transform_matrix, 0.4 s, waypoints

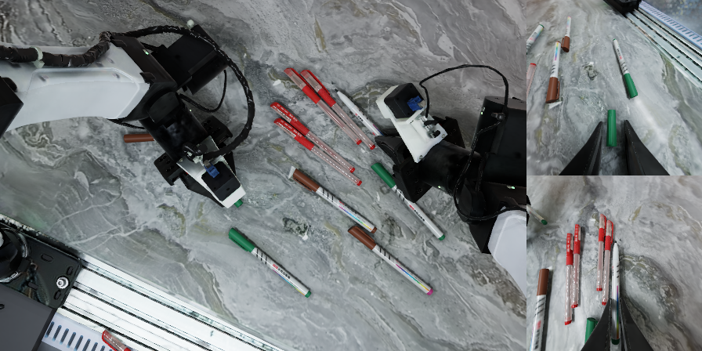R 356 -102 22, 23 66 -72, 91 -40 -8, 9. L 201 72 13, -34 -70 -63, -90 43 0, 26. Camera 145 -10 746, 13 6 -99, 41 -91 0
right matrix: 0.339 0.913 0.227 0.356 0.639 -0.400 0.656 -0.102 0.690 -0.077 -0.719 0.022; gripper: 0.009
left matrix: -0.268 -0.902 -0.339 0.201 -0.567 0.432 -0.702 0.072 0.779 0.004 -0.627 0.013; gripper: 0.026

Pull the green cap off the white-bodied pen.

right matrix: 0.310 0.906 0.289 0.373 0.643 -0.424 0.638 -0.106 0.700 -0.012 -0.714 0.011; gripper: 0.000
left matrix: -0.345 -0.897 -0.277 0.211 -0.538 0.430 -0.725 0.069 0.769 -0.101 -0.631 0.040; gripper: 0.027
